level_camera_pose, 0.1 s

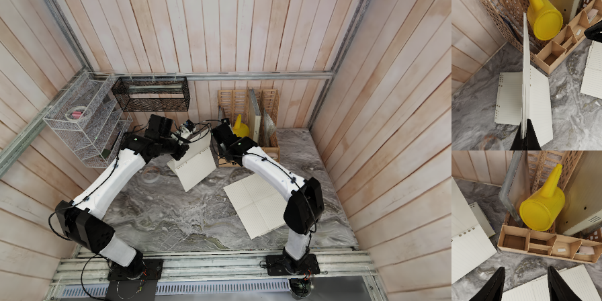R 14 636 556, 1 66 75, 98 -15 12, 47. L -172 606 525, 35 71 61, 72 21 -67, 2. Camera 879, -1 77 64, 100 1 0
R504659389501566575598485512047 L457652381535571561572521433002

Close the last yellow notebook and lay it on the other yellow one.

R506656400510557582599490495048 L453652390531563571568537437000
